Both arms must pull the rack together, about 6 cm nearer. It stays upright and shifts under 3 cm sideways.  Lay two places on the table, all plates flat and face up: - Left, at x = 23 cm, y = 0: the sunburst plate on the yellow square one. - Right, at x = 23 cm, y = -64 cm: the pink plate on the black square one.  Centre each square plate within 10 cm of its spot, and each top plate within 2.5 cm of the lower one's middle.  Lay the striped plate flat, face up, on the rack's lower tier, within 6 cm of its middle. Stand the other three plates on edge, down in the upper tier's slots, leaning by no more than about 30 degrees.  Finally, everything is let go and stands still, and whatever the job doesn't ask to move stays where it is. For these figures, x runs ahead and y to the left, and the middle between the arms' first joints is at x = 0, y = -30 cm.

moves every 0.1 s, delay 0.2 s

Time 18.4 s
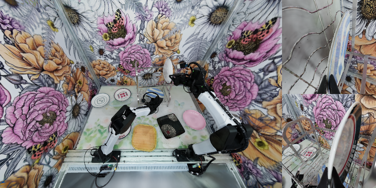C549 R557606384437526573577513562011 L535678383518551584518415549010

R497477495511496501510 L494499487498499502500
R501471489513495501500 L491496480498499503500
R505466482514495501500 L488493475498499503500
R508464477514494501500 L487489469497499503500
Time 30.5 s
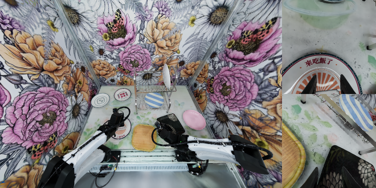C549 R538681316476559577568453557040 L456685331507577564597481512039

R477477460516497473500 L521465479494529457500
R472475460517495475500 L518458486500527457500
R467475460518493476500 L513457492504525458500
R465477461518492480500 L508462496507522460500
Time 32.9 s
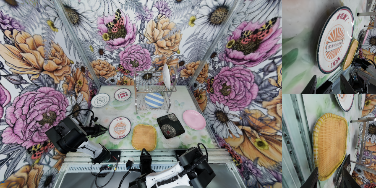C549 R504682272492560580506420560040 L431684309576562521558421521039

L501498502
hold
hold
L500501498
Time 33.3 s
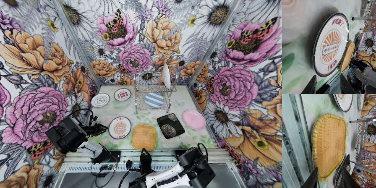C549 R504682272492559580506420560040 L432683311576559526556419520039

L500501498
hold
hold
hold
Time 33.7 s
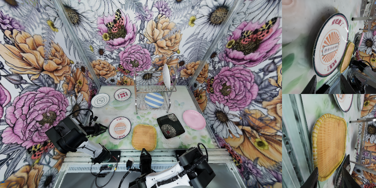C549 R504682272492559580506420560040 L432683311577559526555419520039

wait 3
R500510502 L500511500
R500520504 L500521502
R501527506 L501529503
R503533508 L503533502
R503533509500500497500 L507526504
R503534510501499496500 L509519506
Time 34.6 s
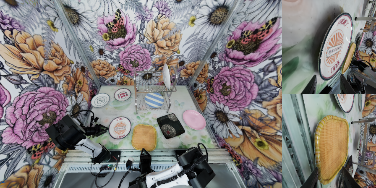C549 R504684273490560579509421561040 L432688311578558524554418522039

R505529513501499495500 L511512508
R505524515501499495500 L512508509
R505520516501499495500 L513505510
R505517516502499495500 L513504510502498501500
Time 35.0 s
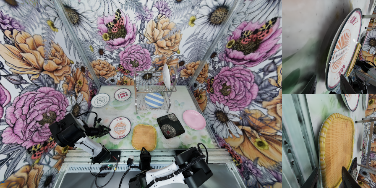C549 R504690275490560579510422561040 L436694311578559523555419521039

R505514512502499496500 L508504508502498502500
R504511508502498496500 L503504506502498503500
R504509505502498496500 L499504504502498503500
R504508504502498496500 L498504504502499503500
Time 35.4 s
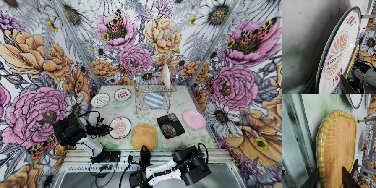C549 R504693279491561579510422562040 L440694313579557523553418522039

R505507504502499496460 L498504504503499503461
R505506505502499496460 L498504503503500503461
R505505504502499497483 L499501502502500502484
R504505503501500498491 L498501500501500503495
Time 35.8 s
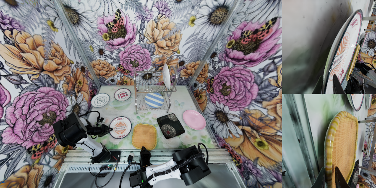C549 R504693279490561579508422562014 L440695314578557524553418522011

R502504502501501499491 L498501500500500503495
R502503501500501499491 L498501500500500503495
R501500499506501498491 L494500499501501499495
R500498496511501497491 L489498497502501495495
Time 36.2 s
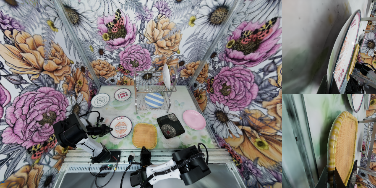C549 R505694280490559580506420560010 L440694314578557526554418521006

R499493494515501497491 L488492496502501493495
R499486493517500497491 L489485496502501493495
R501471494514499498491 L495473496502502495495
R501459496511498498491 L501462496500501494495
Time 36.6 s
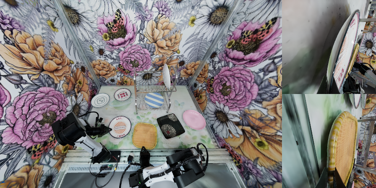C549 R504696280494553584506416554010 L437695314579555527552417520006

R501444500509498499491 L505451496499500493495
R498433501508497500491 L506444496499499493495
R497439501507496502491 L507455496498499492495
R497451501507496502491 L509469494497499490495
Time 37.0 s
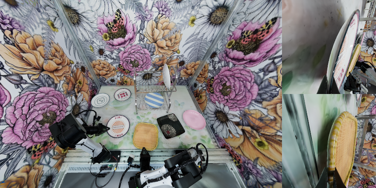C549 R505691278498549587504413550010 L435688314578557527555418516006

R499466501507496501491 L509480494496499490495
R499474501507496500491 L508484496497499491495
R497476500507496501491 L506485497498498492495
R496476500506496502491 L505485498498498492495
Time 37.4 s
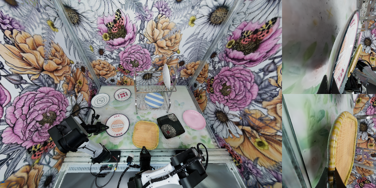C549 R505683278497549587505413549010 L435682314578557526554418516006

R496478500506497502491 L505486498499498493495
R496482499504497502491 L504489499499498494495
R498488500503498501491 L505491500499499494495
R500495500 L503494501499499496495
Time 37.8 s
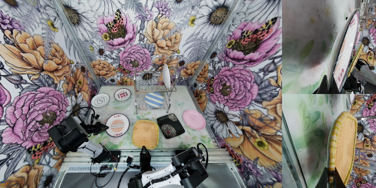C549 R504680278495545589504411546010 L436680313580555525552416517006

L502497501
R500502500
R500503500
R500503499
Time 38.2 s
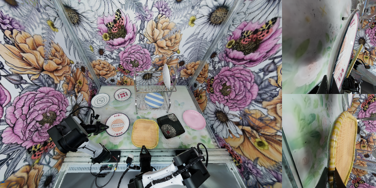C549 R504677278493543590504410543010 L436678313581552526549415518006

R500503500
R500502500
R500502500
R500502500
R500502500
R500502500
R500502500 L493484510497489496495
R500502500 L485467520494479492495
R496504498498499500491 L475452531494471492495
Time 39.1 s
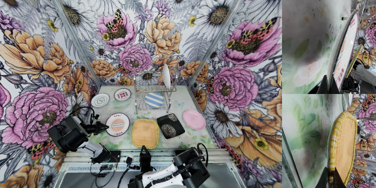C549 R504677278493543590504410543010 L436678313582551526548414519006

R493506497498497499491 L468443537496468494495
R479503499493489498491 L469440536497467495495
R466499501489482498491 L471441534497468495495
R457491507488475500491 L477445530498470497495
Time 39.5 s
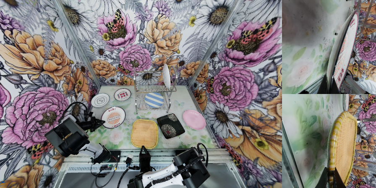C549 R503678278491544589503411545010 L429667322575550543538414533006

R450485511488471502491 L480448529501472501495
R447486514492466502491 L491455525504476503495
R443487513495463503491 L500459523506480505495
R444490513497460504491 L513469517508488505495
